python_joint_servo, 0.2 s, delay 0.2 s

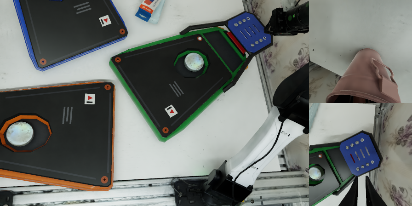R joints -27 125 122 -71 -11 -30, 446 -501 162, 36 4 -93, 8 -100 -1, 18. L joints 11 146 144 -77 0 76, 524 407 80, 20 3 -98, -89 -42 -20, 18. Camera -11 -5 735, 35 -20 -92, -7 -98 19
right.servo_j([-0.470, 2.182, 2.135, -1.231, -0.185, -0.527])
right.gripper.move(0.018)
left.servo_j([0.197, 2.555, 2.515, -1.336, 0.003, 1.332])
left.gripper.move(0.018)

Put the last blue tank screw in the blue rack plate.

right.servo_j([-0.465, 2.174, 2.133, -1.231, -0.187, -0.529])
left.servo_j([0.194, 2.547, 2.498, -1.329, -0.006, 1.331])
